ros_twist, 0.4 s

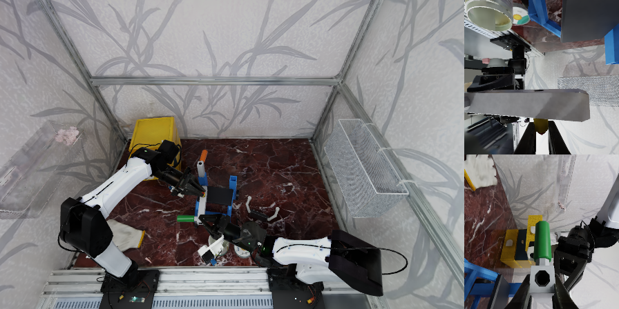R 152 30 221, 43 90 1, 2 -2 100, 22. L 242 43 252, -29 -84 -46, 94 -33 1, 13. Camera -119 -61 903, 63 -1 -77, -1 -100 1

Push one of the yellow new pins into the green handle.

right_twist: {linear: {x: -0.001, y: 0.001, z: 0.002}, angular: {x: 0.00, y: 0.00, z: 0.00}}
right_gripper: {position: 0.012}
left_twist: {linear: {x: 0.001, y: 0.007, z: -0.003}, angular: {x: -0.24, y: 0.03, z: -0.01}}
left_gripper: {position: 0.007}
